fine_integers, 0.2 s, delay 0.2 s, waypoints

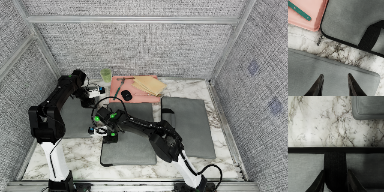R 244 139 60, -2 35 -94, 100 3 -1, 35. L 440 245 116, 13 -29 -95, -93 -36 -1, 39. Camera -116 -54 887, 63 0 -78, 0 -100 0
24386,13881,6012,-19887,-20554,-3536,3493,44014,24496,11560,24279,-16592,4053,3919

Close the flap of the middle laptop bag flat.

24583,13904,5844,-20008,-20547,-3578,5572,49253,23472,9909,21337,-21119,4581,3098
